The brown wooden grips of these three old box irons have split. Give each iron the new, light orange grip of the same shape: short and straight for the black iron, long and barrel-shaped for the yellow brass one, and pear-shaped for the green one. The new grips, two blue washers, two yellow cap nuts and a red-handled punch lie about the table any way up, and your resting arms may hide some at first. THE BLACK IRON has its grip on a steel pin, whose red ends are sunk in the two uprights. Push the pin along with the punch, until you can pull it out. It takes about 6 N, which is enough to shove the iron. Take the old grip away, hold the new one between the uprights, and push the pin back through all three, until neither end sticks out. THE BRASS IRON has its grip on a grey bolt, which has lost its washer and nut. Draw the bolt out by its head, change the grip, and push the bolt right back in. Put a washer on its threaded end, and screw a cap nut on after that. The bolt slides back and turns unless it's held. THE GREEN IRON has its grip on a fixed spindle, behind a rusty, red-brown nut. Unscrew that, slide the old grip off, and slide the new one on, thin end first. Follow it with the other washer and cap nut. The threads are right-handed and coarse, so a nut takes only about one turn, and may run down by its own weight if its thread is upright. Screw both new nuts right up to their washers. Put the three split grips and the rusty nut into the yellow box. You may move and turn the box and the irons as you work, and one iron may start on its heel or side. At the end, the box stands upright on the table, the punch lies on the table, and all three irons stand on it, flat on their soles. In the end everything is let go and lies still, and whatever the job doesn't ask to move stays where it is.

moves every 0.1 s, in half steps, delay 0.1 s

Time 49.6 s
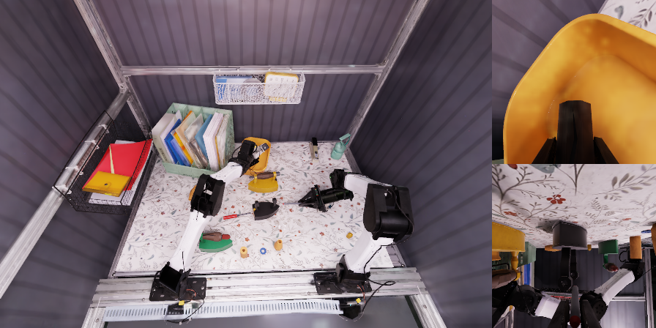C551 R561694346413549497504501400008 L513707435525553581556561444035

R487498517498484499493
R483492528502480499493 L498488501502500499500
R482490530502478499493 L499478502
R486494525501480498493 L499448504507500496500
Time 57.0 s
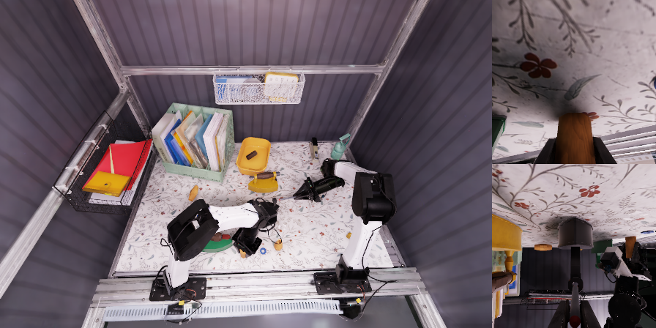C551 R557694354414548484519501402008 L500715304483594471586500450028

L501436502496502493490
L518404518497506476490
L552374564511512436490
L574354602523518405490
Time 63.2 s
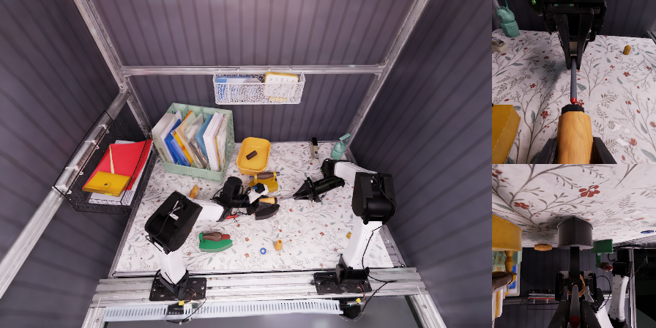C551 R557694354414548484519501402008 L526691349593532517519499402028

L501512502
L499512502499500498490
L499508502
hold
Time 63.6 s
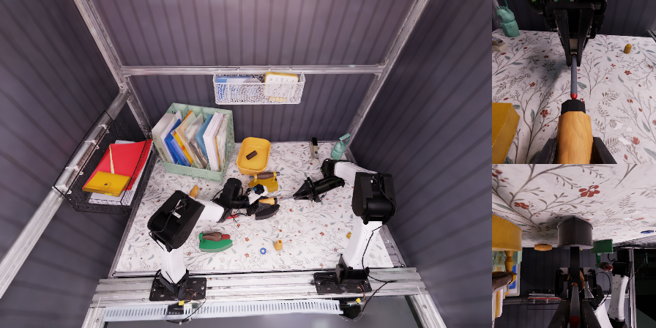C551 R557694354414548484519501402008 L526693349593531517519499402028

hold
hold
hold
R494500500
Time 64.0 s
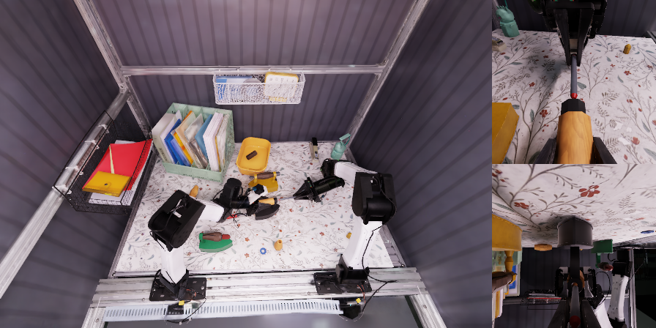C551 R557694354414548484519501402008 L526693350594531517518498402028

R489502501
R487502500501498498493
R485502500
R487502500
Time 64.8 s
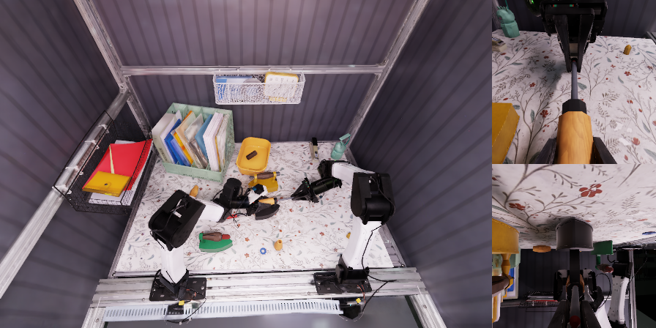C551 R554695353414549483519500402008 L526693350594531517519498402028

R492486506
R491486501
R492486500
R490488497506498502493
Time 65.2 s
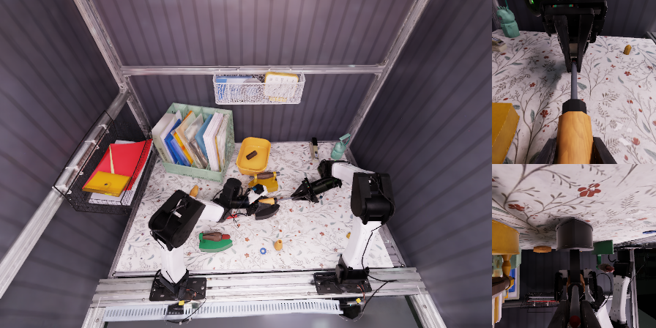C551 R554695353414549483519499402008 L526693350594531517519498402028

R489492495506498502493
R487494494
R487492496
R485486500
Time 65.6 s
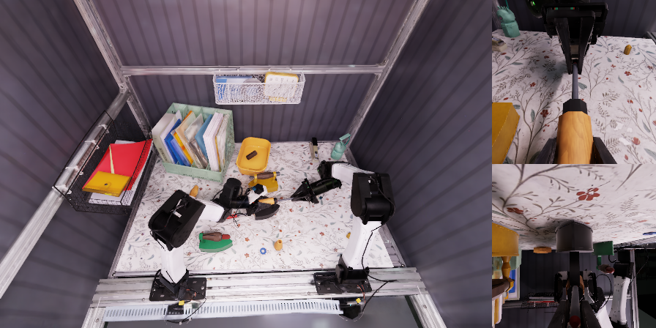C551 R554696353414549483518499402008 L526693350594531517519498402028

R485482502506496502493
R485482502506496502493
R485482502506496502493
R485482502506496502493
R485482502506496502493
R485482502506496502493
R487484500506496502493
R490484499
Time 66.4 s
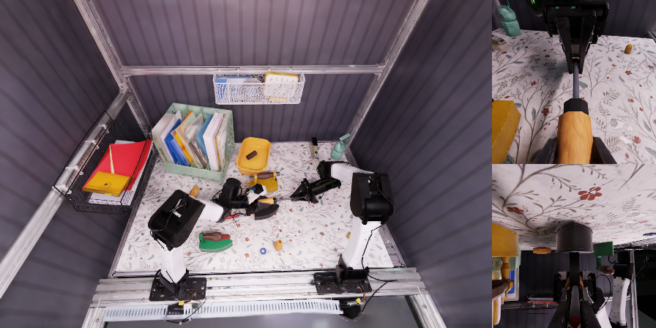C551 R554696353415549483519500402008 L525693350593531518519498402028

R492486500 L504496499
R492486500 L504496499
R492486500 L504496499
R492486498 L504496501
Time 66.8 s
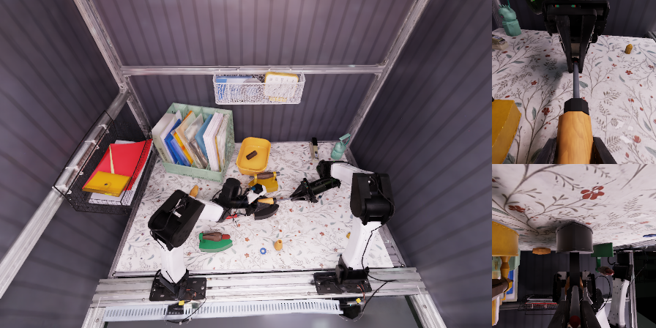C551 R554696354415550483520500402008 L525693350593531518519498402028

R492488498 L504496501
R492488498 L504496501
R492488498 L504496501
R492488498 L502498501
R492488498 L502496501
R492488498 L502498501
R492488498 L502498501
R492488498
R492488498
R499488498 L499496502
R502488499 L499496504501498498490
R508488500499502504493 L498498501
R513488504498504506493
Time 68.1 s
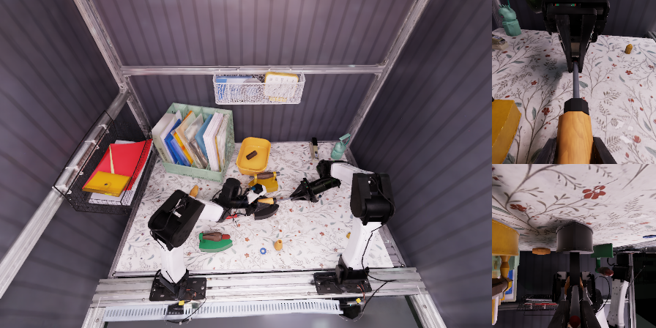C551 R554695354416551483520501402008 L525693350593531518519498402028

R513490504496504505493 L498498501
R513492504497504503493
R511494503497506503493
R514498502497506503493
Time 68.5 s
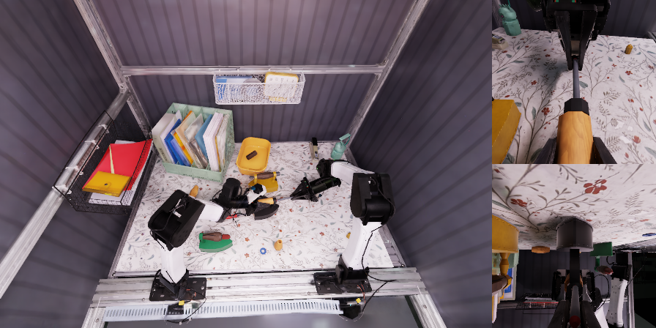C551 R554694354415551483521502402008 L525693350593531518520497402028

R513498504497506503493 L498498501
R514498502497506503493
R511498503
R512506502 L496498501
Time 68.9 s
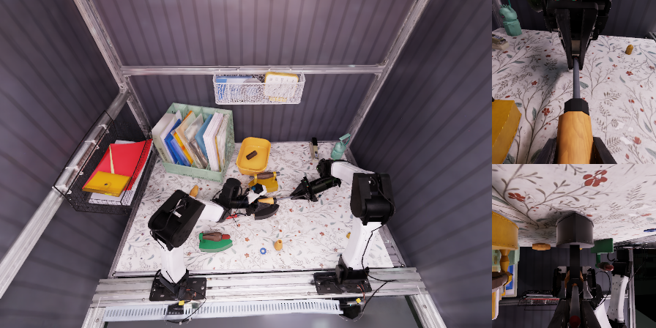C551 R553693354414548483520501402008 L525693350593531518520498402028

R512506502 L496498501
R510506501
R506508500
R505508497
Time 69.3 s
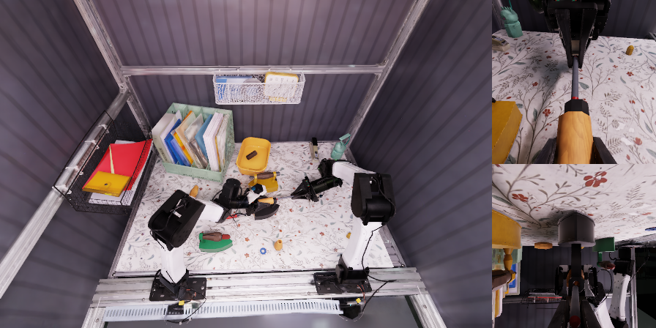C551 R554693354414548484519501402008 L525693350594530519520498402028

R503508497
R503508497
R503508497
R502508499
R502506499
R502506499
R502504501
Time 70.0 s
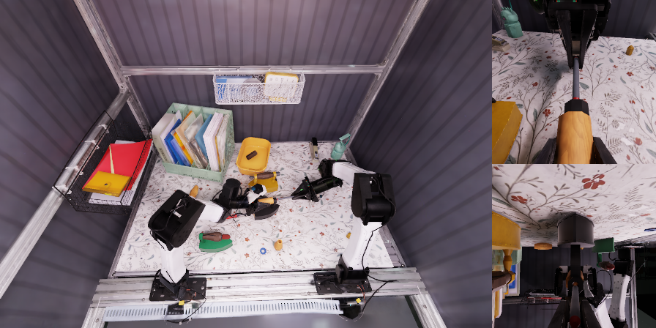C551 R554693354414548484519501402008 L525693350594530519520498402028

hold
hold
hold
hold
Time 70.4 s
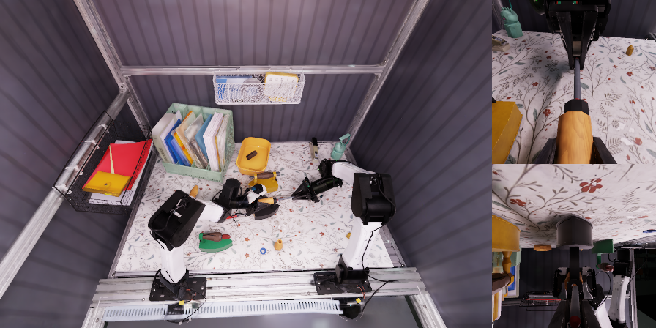C551 R555694354414549484519500402008 L525693350594530519520498402028

R497500503 L502502494
R493500502500498500493 L504502493500504500490
R491500503 L504502495
R490500505
R491498508
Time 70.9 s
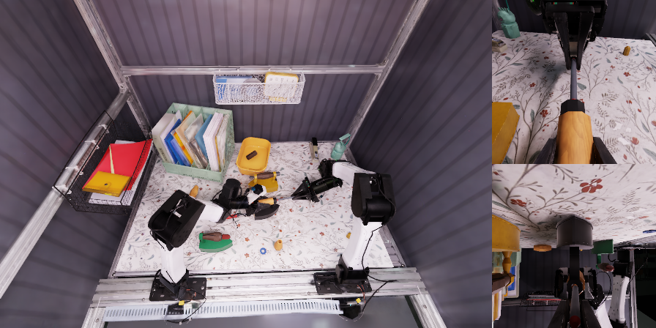C551 R555694354414549484519500402008 L525692350594530517519498402028

R490494505
R491494503
R490496499
R489498497
R489502497
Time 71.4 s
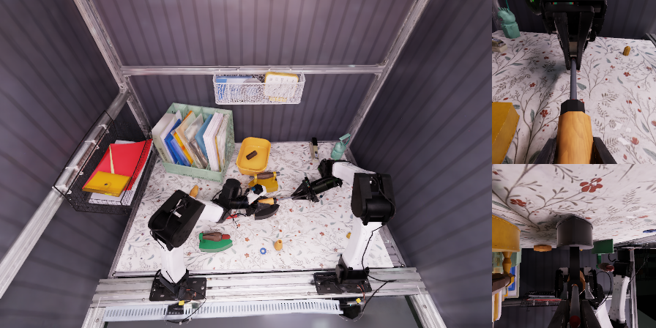C551 R554694354414549484519500402008 L525692350594530517519498402028

R487504496
R487506496
R485502500
R487500502
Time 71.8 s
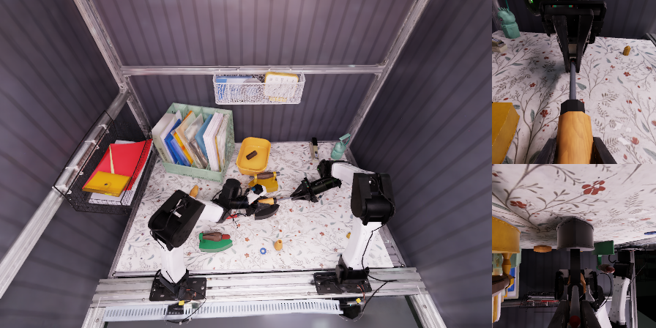C551 R554695354414549484519501402008 L525692350594530517519498402028

R485496500
R484492499
R484492497
R485492495
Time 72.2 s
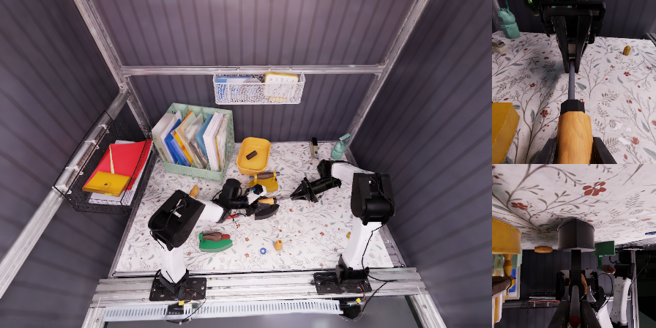C551 R554695354415549484518500402008 L525692350594530517518498402028

R485492495
R485492495
R485492495
R485492495
R485492495
R485494495
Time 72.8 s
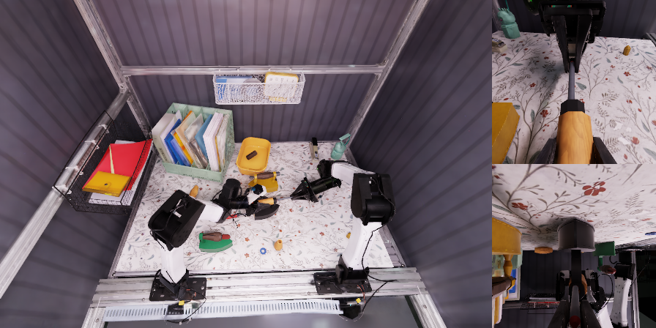C551 R554695354415550484518500402007 L525693350594530517519498402028

R487494494
R489494495
R489496495498498506493
R489496495498498506493
R489496495498498506493
R489496495
R490496493498498506493
R489496495498498506493
R490496493496498505493
R489496495496498505493
R489496495496498505493
R494494492496498505493 L501498502500498500490
R500494492496498505493 L501498502500496500490
R506494495496498505493
R509494499496496505493
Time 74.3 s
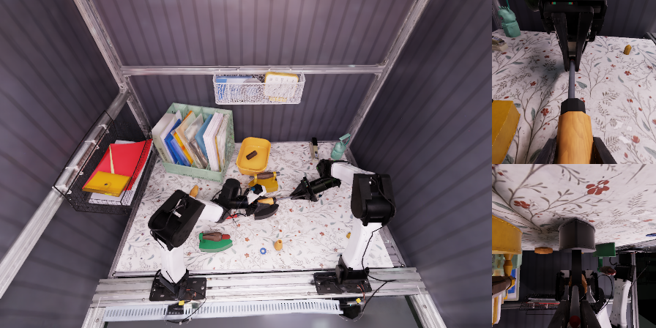C551 R553695354415551485519502402008 L525693350594530517519498402028

R512494502496498505493
R512496502494498505493
R513502504493500504493
R513506506493502502493
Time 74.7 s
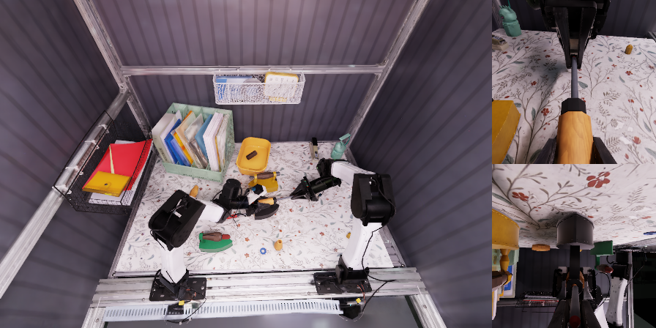C551 R553693354415550483521503402008 L525693350593531518520498402028

R513504506493502502493 L498498501
R513504506493504502493 L498498501
R513504506493504502493
R513504506496504501493
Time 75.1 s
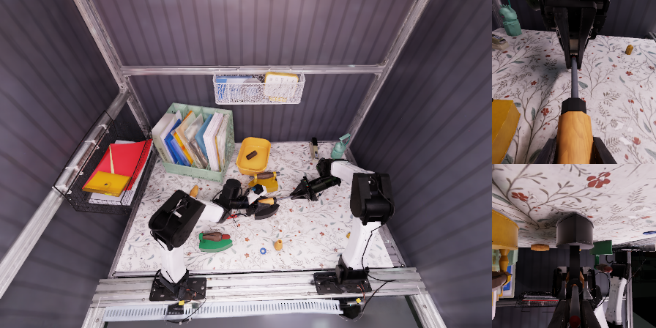C551 R553693354415550482522502402008 L525693350593531518520497402028

R511504503
R509502505
R507502504
R503502505
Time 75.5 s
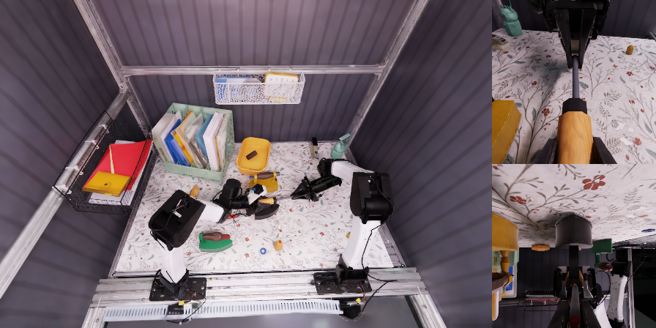C551 R554693354415549482521500402008 L525693350593530519520498402028

R501502502
hold
hold
hold
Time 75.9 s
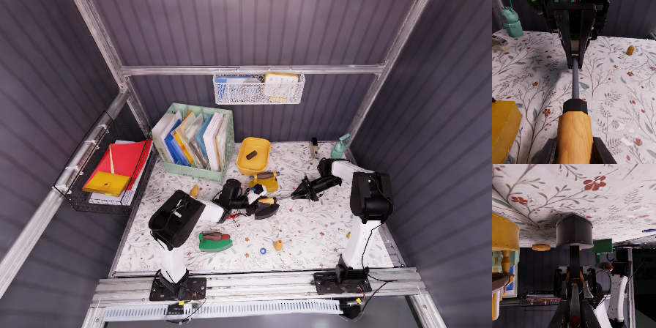C551 R554694354414549482521500402008 L525693350593530519521498402028

hold
hold
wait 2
R503502503
R504502501
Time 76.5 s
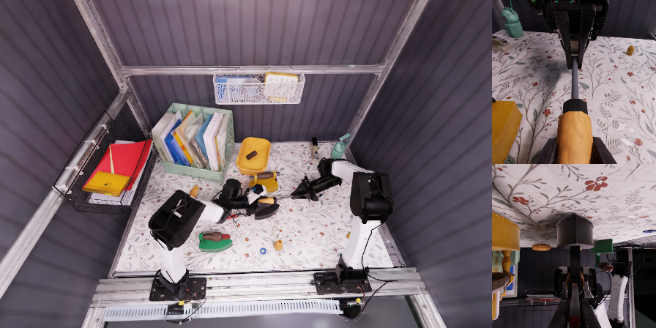C551 R554694354414549482521501402008 L525693350593530519521498402028

R500502500
R495502496498498499493
R493500496
R492498493500498500493
R492502491
R492506491
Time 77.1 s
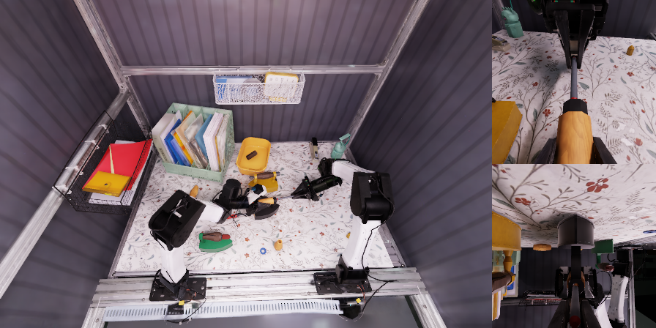C551 R555694355414549483520501402008 L525693350593530519521498402028

R492508491
R490508493
R487504494
R485502495
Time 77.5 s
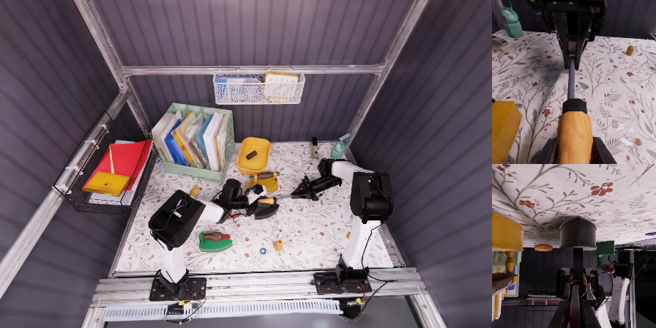C551 R555694355414549484520502402008 L525693350594530519520498402028

R485498493
R485494493
R488492492
R488490492
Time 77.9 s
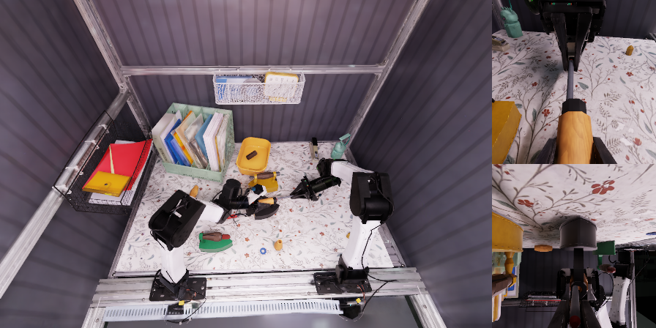C551 R554694355415549483520502402008 L525693350594530519520498402028

R486492490
R486496490
R486496490
R487496488
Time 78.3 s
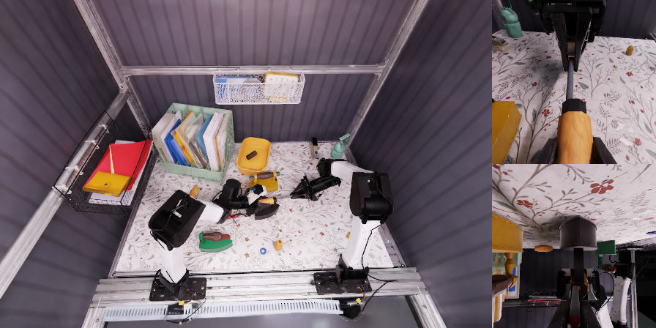C551 R554694355415549484519501402008 L525693350594530519520498402028

R487496488
R485496487
R488496486
R488496486
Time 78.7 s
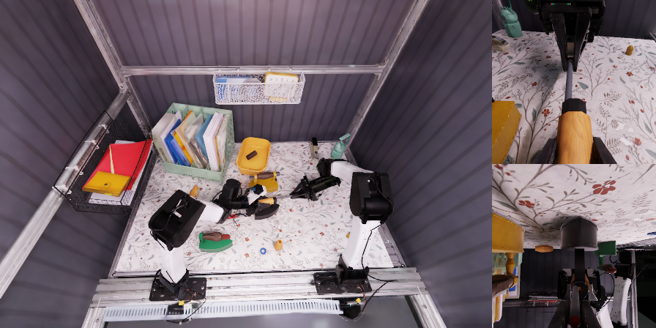C551 R554695356415549484519501402008 L525693350594530519520498402028

R488494486
R487492488
R488490490
R488492490
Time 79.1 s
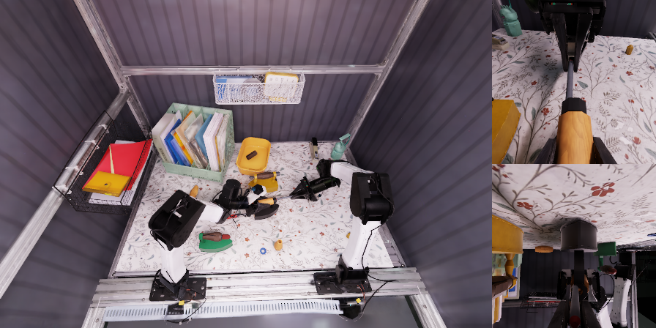C551 R553695355415550484519502402008 L525693350593530519520498402028

R490492491 L501496502
R492492491 L501494502
R492494491 L503494503
R492494491 L501494502
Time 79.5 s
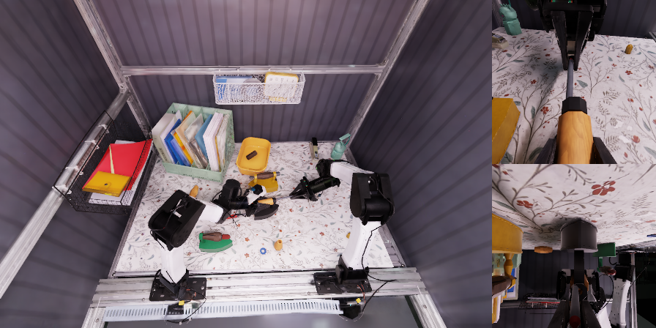C551 R553695355415550484520502402008 L525693350593531518520497402028

R492494491 L501494502
R492494491 L501494502
R492494491 L501496502
R492494491 L503496503
R492494491 L501496502
R492494491 L501496502
R492494491 L501496502
R498494493 L499496504
R504494493 L497498503501500498490
R511494493495500503493 L496496505
R516494495 L496496505
R516494495495502503493 L496496505
R516494496495504503493 L497496503
R515496500497504503493 L497496503
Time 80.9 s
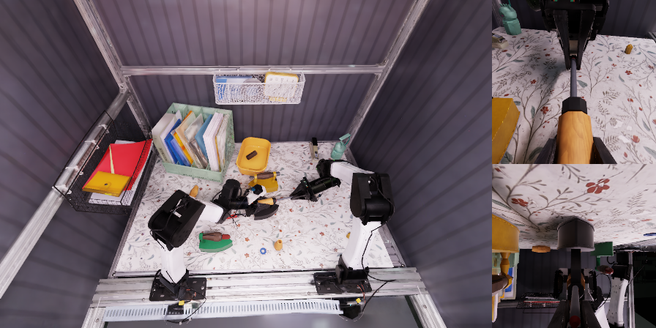C551 R553694354415550483521502402008 L525693350593531518520497402028

R514496502497504503493 L499496504
R514496502497504503493
R514496502498504501493
R513498504
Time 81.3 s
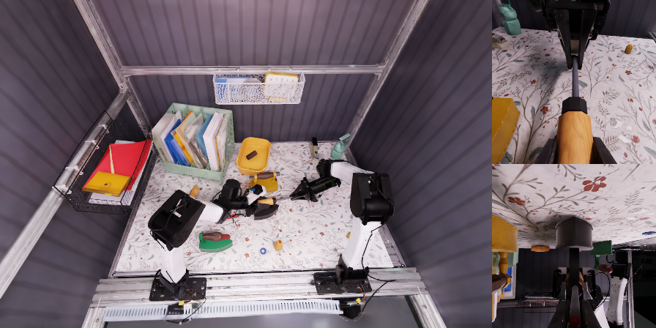C551 R553694353415549482521501402008 L525693350593531518520497402028

R511502505
R510502507
R508504507
R506504508
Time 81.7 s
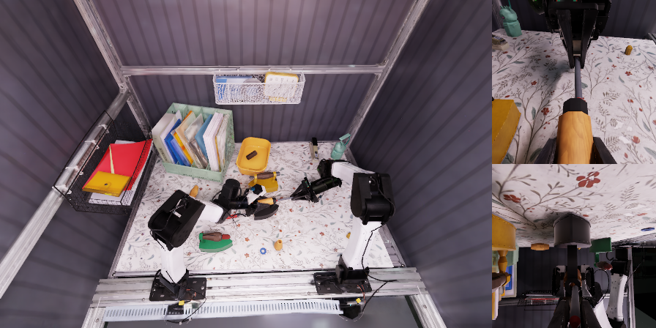C551 R554693353414548482520500402008 L525693350594530518520497402028

R504504507
R502504507
R502504507
R502504507
R502504507
R503504505
R503504505
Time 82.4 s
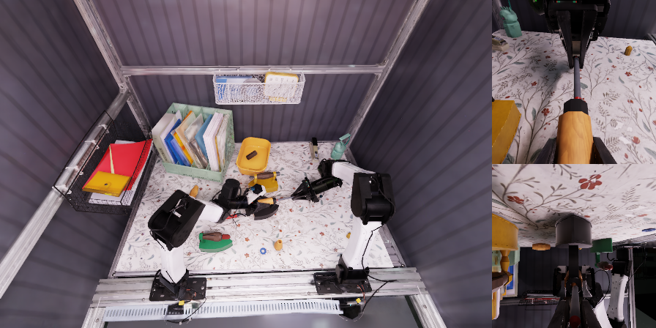C551 R554693353414548483520501402008 L525693350594530518520498402028

R501504502 L501504498
L501504498
L501504498
L501504498
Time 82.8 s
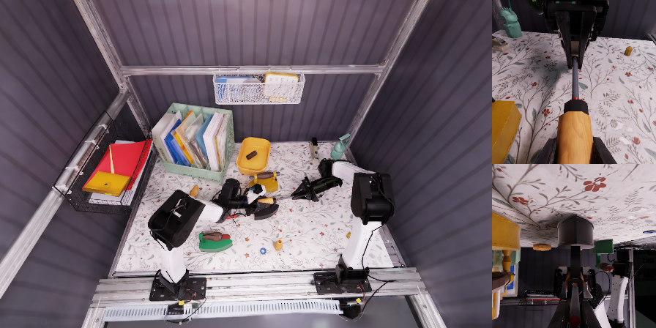C551 R554694354414549483520502402008 L525692350594529518520498402028

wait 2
R496500499
R490502497
R489504497
R490506493
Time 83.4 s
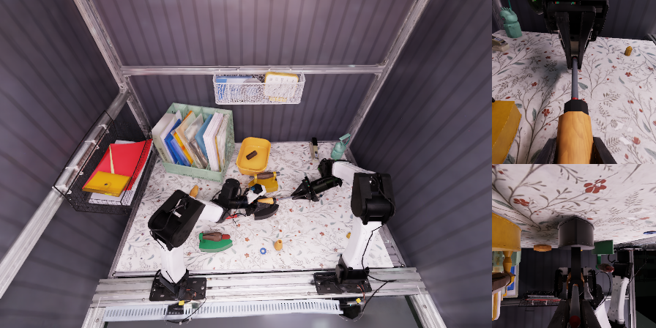C551 R555694354415549484519502402008 L525692350594529518520498402028

R490506493
R488504492
R488500492
R487498494
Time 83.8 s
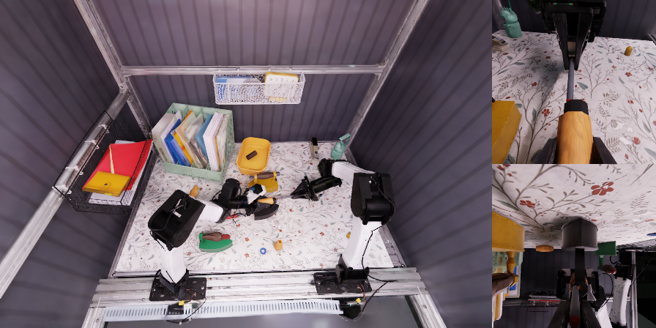C551 R554694355415550485519502402008 L525692350594529518520498402028

R488494492
R488490490
R489492488499496502493
R490492486
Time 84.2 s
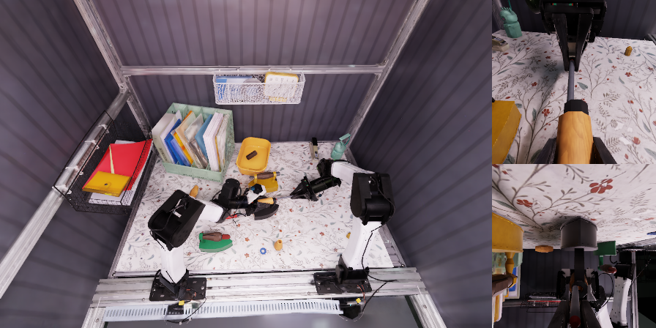C551 R554694355415550484519501402008 L525692350594529518520498402028

R488496484
R489498482
R488498486
R487498488
R487496488
R485496487
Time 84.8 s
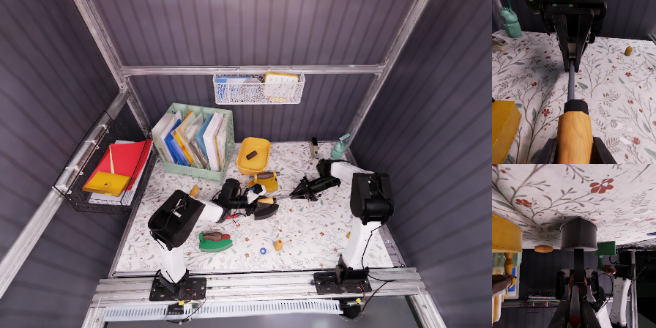C551 R553694355415550484519502402008 L525692350594529518520497402028

R485496487
R485496487
R487496488
R485494487
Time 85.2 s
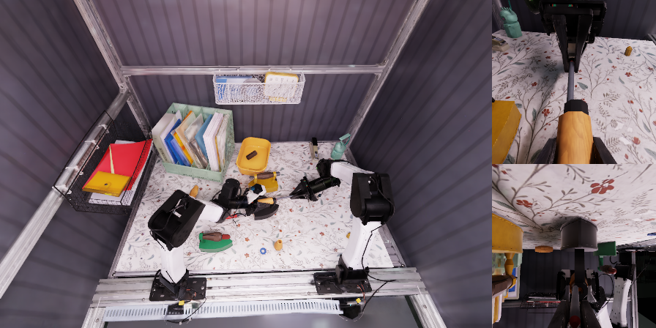C551 R553695355415550484519501402007 L525692350594529518520497402028

R487494488
R487494488
R487494488
R487496488
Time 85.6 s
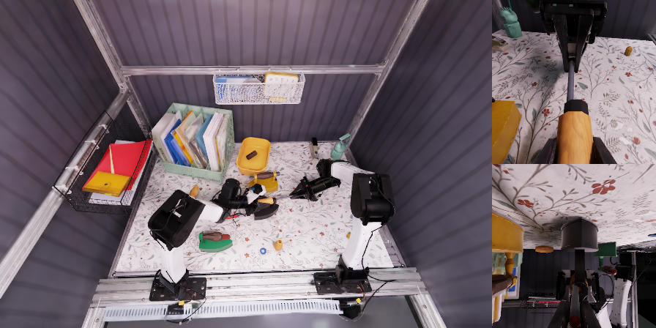C551 R553695355415550485519503402008 L525693350594529518520497402028

R489496488495498503493
R490496486495498503493
R491496487495498503493
R491496489495498503493
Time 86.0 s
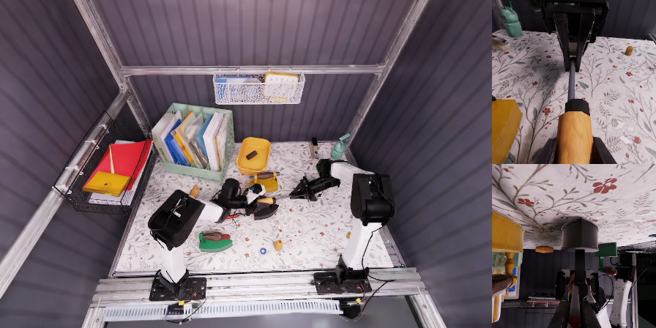C551 R553694355415551485519503402008 L524693350594530518520497402028

R491496489494498505493
R491496489494498505493
R491496489494498505493
R491496489495498503493
R491496487495498503493
R491496487494498505493
R495496488494496505493 L501500498
R502496488493496504493 L501502496499500502490
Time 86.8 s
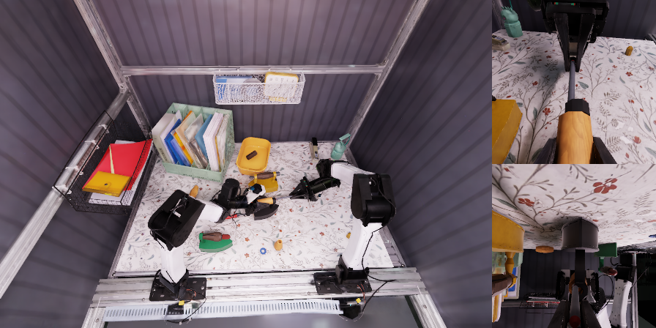C551 R553694355415551486519503402008 L524693350594530518520497402028

R507496490493498504493 L501502496
R512496493493498504493 L501500496
R514496496493500504493 L501500496
R515496498491500503493 L501500496
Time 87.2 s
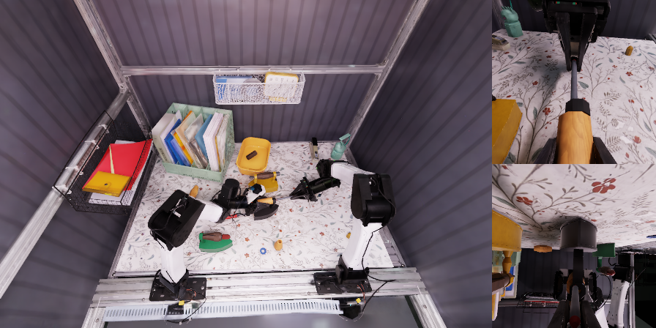C551 R553694354415551485520504402008 L524693350594530518520497402028

R514498502493502502493 L501500496
R515500507493504502493 L501500496
R514502508495504503493 L499498496
R514502508495504503493 L499498496
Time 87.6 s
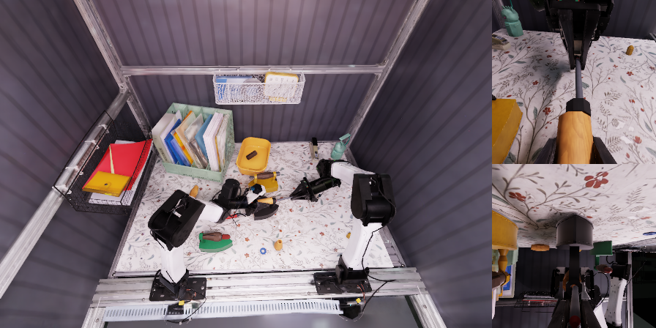C551 R553694353415550483521503402008 L524693350594530519521497402028

R514502508495504503493 L499498496
R514502508496504501493 L499496496
R511502505 L499496498
R510502507 L499494498
